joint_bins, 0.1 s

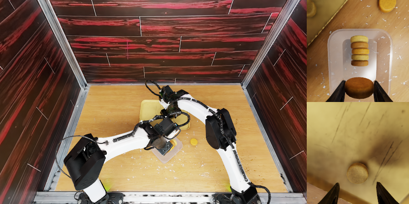R joints 33 137 117 -57 1 4, 431 -21 49, 19 11 -98, 50 -87 0, 57. L joints -52 95 65 -38 -2 -4, 234 14 94, 24 -26 -93, -74 -67 0, 41. Camera -116 57 885, 62 1 -78, 1 -100 -1

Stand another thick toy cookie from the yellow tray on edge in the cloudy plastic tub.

128 128 127 128 128 128 167 128 128 126 131 128 128 98
